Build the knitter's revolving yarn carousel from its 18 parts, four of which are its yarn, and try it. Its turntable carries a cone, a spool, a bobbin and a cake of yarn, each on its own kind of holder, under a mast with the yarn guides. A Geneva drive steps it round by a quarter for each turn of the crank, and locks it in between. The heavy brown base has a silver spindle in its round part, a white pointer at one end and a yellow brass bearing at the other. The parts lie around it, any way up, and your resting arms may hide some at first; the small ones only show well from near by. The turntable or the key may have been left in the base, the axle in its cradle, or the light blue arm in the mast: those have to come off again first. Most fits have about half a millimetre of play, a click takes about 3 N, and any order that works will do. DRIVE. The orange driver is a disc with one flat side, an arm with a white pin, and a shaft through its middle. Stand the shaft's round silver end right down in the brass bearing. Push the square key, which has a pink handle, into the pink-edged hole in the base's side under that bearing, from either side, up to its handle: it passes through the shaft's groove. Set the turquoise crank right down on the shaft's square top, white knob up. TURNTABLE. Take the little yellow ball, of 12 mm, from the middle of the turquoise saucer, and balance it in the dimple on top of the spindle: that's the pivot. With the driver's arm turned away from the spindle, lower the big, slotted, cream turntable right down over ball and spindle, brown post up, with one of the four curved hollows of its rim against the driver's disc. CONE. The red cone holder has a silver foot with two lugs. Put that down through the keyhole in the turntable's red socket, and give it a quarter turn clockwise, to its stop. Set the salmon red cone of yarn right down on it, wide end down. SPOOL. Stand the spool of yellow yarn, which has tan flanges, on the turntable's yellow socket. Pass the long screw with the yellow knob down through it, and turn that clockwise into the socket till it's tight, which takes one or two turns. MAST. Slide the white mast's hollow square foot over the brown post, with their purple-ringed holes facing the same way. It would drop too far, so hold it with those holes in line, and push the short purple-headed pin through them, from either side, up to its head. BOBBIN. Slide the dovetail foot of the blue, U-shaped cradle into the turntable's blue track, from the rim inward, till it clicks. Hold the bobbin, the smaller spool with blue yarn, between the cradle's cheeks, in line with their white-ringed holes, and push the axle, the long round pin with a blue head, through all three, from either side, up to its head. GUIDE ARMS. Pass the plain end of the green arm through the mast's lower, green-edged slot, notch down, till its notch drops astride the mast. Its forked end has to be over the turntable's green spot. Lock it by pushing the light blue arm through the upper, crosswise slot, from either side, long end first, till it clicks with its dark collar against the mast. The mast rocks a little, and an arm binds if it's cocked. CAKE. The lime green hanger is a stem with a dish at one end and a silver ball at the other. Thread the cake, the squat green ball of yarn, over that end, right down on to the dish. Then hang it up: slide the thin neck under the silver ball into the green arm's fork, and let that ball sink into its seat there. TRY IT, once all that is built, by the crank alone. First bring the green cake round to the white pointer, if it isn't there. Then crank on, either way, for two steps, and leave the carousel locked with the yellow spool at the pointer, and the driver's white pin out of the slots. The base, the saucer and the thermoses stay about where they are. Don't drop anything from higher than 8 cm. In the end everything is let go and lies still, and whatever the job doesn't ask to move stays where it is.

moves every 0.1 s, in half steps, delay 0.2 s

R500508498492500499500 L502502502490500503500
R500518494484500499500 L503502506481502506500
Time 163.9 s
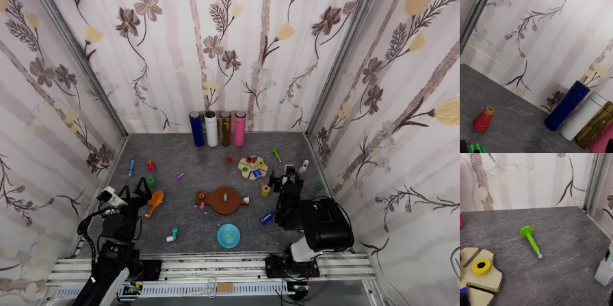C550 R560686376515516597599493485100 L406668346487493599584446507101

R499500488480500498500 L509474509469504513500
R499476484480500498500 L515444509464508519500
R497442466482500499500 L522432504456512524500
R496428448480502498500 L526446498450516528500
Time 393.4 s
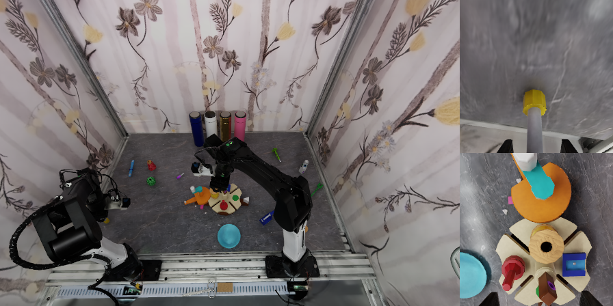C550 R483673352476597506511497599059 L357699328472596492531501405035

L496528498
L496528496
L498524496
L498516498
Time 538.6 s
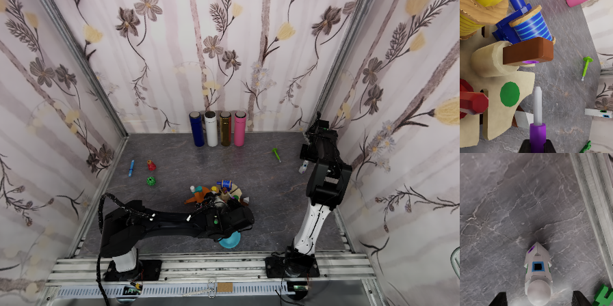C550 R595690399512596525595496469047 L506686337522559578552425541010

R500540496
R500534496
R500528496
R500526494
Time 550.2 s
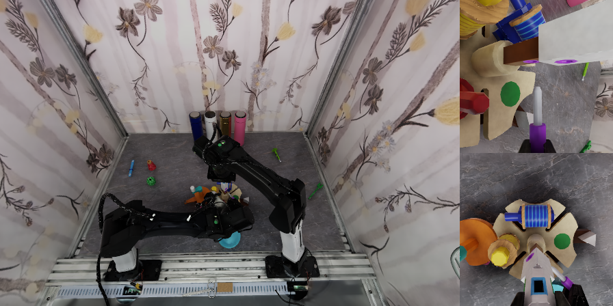C550 R491665355508597525599494492022 L506686337522559578552426542010

R500506500
R500506500
R500506502
R498508502
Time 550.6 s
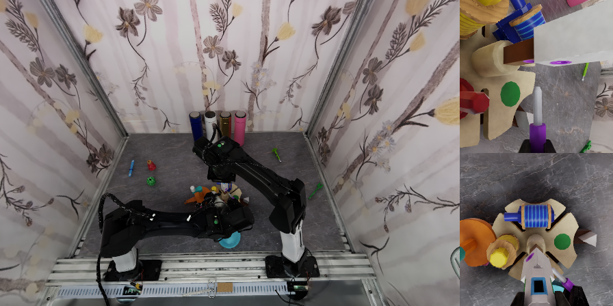C550 R491666355508597525599494492022 L506686337522559578552426542010

R498510502
R498514502500500502490
R498516502
R498516502
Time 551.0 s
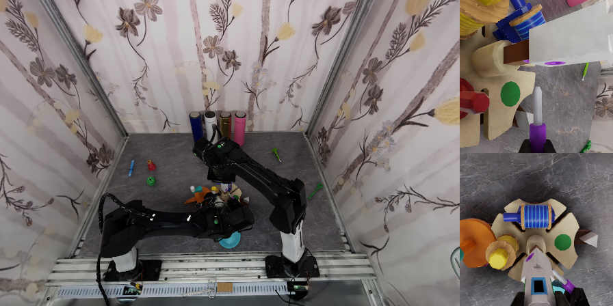C550 R491667355508597525599493492022 L506686337522559578552426542010

R498514502
R500514502
R500512502
R500510502
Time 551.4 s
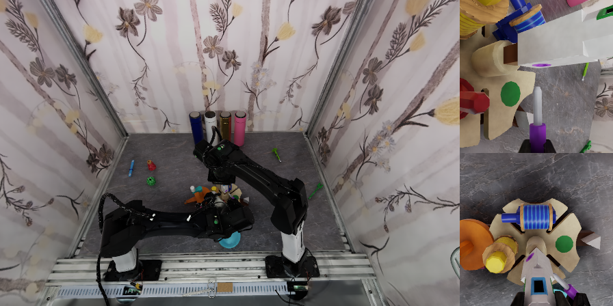C550 R491670355508597525599494492022 L506686337522559578552426542010

R500508502
R502508500
R502506500
hold
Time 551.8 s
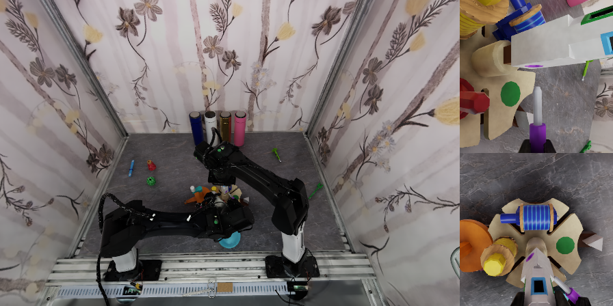C550 R491672355508597525600494492022 L506686337522559578552426542010

hold
hold
L500506500500496502491
L498510498502490502491
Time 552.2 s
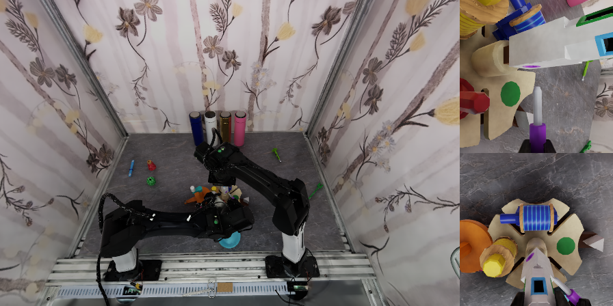C550 R491672355508596525600494492022 L506686337522559578552426542010

L496508504502490502491
L489500511504492500491
L487492515504494500491
L487490517
L489490515
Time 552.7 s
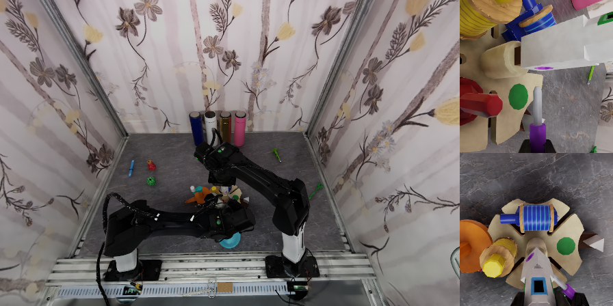C550 R491672355508596525600494492022 L505688337519560578552427544010

L489490513
L491490511
L491490507
L493490507
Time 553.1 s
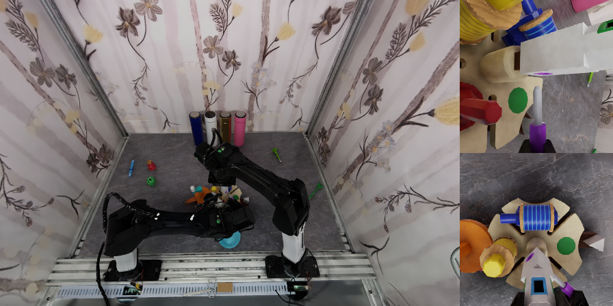C550 R491672355507597525600494492022 L505688338518560578552427544010

L491490507
L491492507
L494492505
L496492502
L500490500
